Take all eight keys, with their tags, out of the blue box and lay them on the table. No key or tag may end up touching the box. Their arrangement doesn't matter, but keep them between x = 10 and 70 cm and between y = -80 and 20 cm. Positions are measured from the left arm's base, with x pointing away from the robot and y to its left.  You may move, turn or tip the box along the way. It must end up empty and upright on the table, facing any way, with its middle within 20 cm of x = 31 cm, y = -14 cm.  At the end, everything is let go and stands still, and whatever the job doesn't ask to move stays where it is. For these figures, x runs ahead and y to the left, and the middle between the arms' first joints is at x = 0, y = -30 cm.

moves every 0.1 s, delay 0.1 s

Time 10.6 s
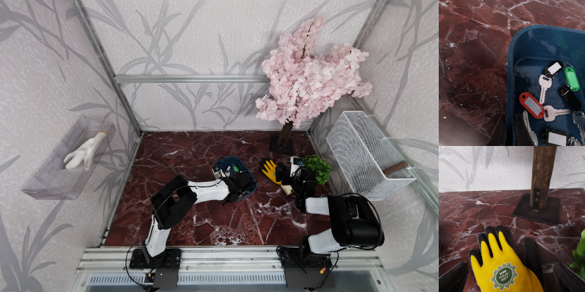C550 R584699378488534593599508510088 L502711364478571567588485545005

L501480501502500498495
L502481502503500497495
L502481502503500497495
L503481502503500497495
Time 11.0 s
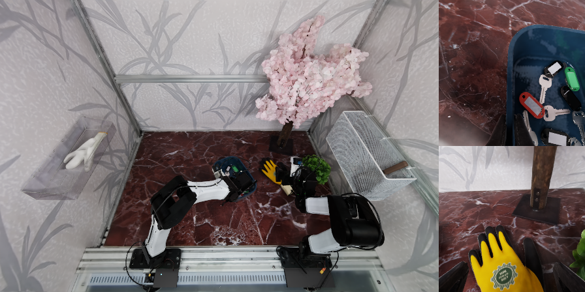C550 R584699378488534593599508510088 L501710363477571567589487545005

L504482503503500496495
L505485504504499496495
L507488506504499495495
L507491506504499496495
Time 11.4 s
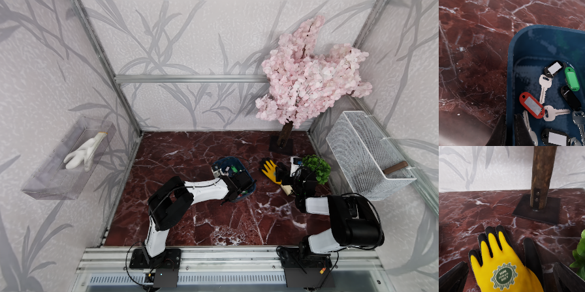C550 R584699378488534593599508510088 L500708362476572566589489544005

L505494505504499496495
L504496504503499497495
L503497503502499498495
L501498502
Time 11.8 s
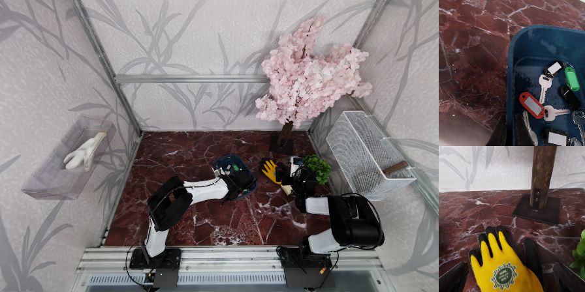C550 R584699378488534593599508510088 L501706363478571567589486544005

hold
hold
hold
hold
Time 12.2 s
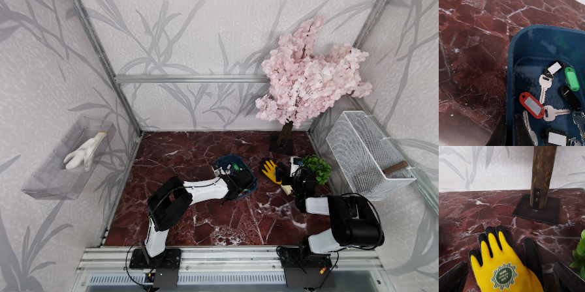C550 R584699378488534593599508510088 L502706364479571567588485544005

L496496505500503503495
L492493509498506506495
L485486518496511512495
L479480525494516516495
L478477529493519519495
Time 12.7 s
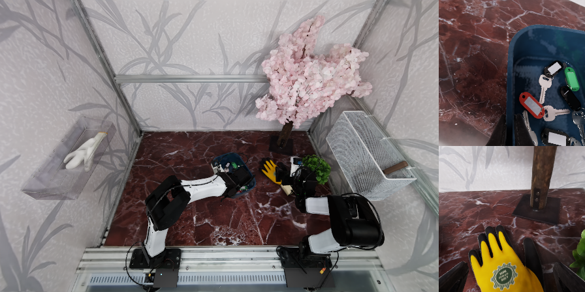C550 R584699378488534593599508510088 L499703367477570568590489541005

L480478529491522521495
L485481527490524523495
L489484525490525524495
L493486524490525525495
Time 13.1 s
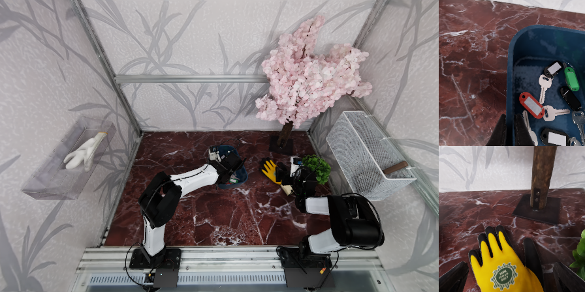C550 R584699378488534593599508510088 L491694379475568569596508528005

L495488524491524526495
L499492524492524527495
L500498524492523528495
L502504523493521530495
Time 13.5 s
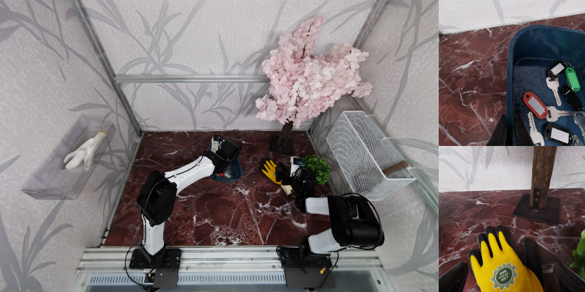C550 R584699378488534593599508510088 L489686386475565572596525511005

L504506523495520530495
L507506523497519530495
L510504523499519529495
L513503522502518528495
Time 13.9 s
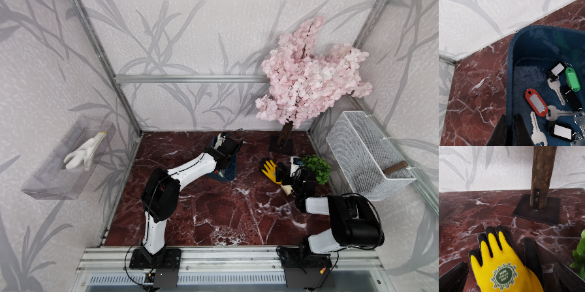C550 R584699378488534593599508510088 L490683393471559575585552491005

L516504520503517528495
L520505516505516528495
L523509512505516529495
L527513507506515530495
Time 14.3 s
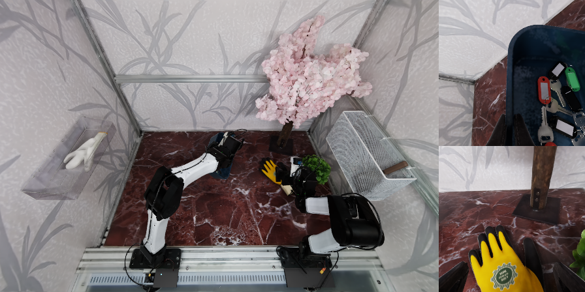C550 R584699378488534593599508510088 L492679399469548582569571484005

L530517503506515530495
L531518500507514530495
L531516498508512530495
L531511495509511528495
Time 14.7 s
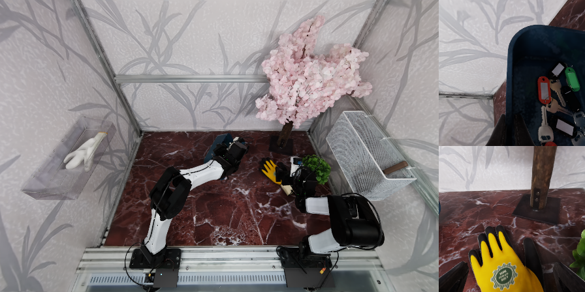C550 R584699378488534593599508510088 L500680399471534589546587482005

L531506494510510527495
L523505495510508524495
L515505499510507522495
L500507506509506521495
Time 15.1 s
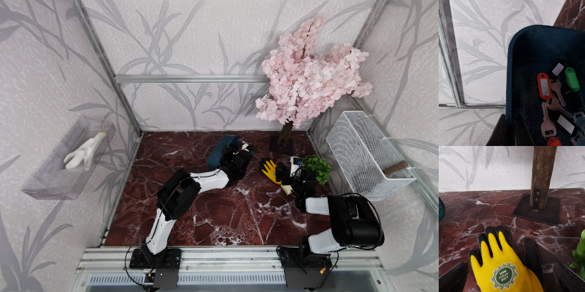C550 R584699378488534593599508510088 L507679397473520594525596487005

L490509512509506520495
L480509518509505519495
L475509523509506518495
L477508523508508518495
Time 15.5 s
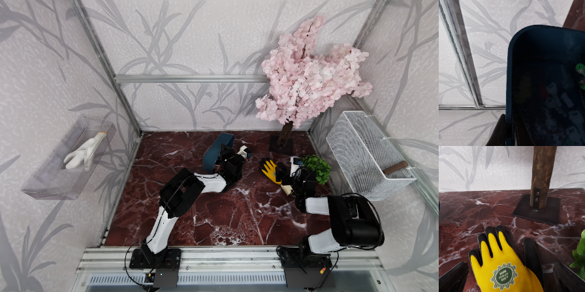C550 R584699378488534593599508510088 L504679399472506596508600496005

L484506519507509517495
L492506515506510515495
L499506511505511514495
L502510509503511513495
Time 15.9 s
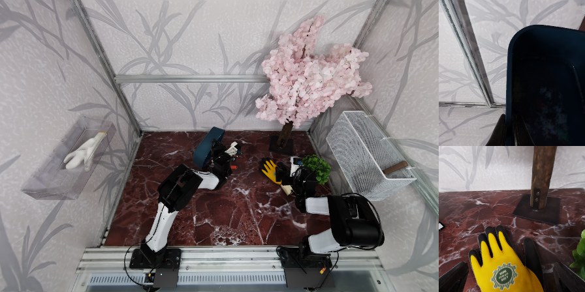C550 R584699378488534593599508510088 L492676406470494595496600505005

L504513508502510513495
L505516507500509512495
L506518506500509512495
L505518506499509511495
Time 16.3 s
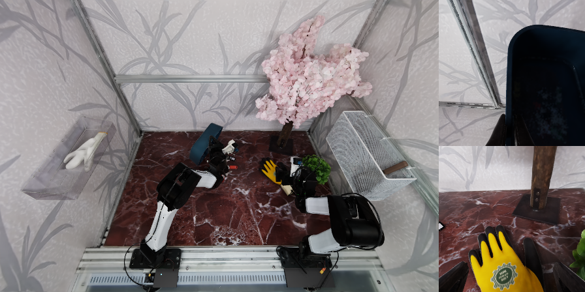C550 R584699378488534593599508510088 L490673408471489595492599509005

L505519506499509511495
L505520506499508511495
L507520505499508510495
L510522503498509509495
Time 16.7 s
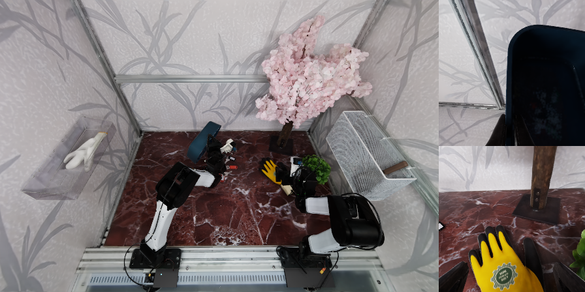C550 R584699378488534593599508510088 L487671410472486595488599511005

L512522502498509508495
L512523502497509507495
L512523502497508507495
L512523501497508507495
